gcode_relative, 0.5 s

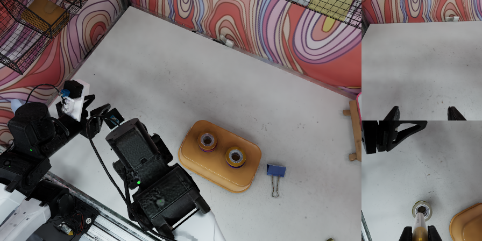R 210 146 220, 24 55 -80, 91 -41 0, 15. L 278 317 172, 91 -4 -41, -4 -100 0, 45. Camera 142 -12 742, 32 18 -93, 47 -88 -1

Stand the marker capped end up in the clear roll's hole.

T1 G91 G1 X0.0 Y-0.4 Z-0.3 A0.0 B0.0 C0.0 S8.6
T2 G91 G1 X0.2 Y0.0 Z1.7 A0.0 B0.1 C-0.2 S46.5
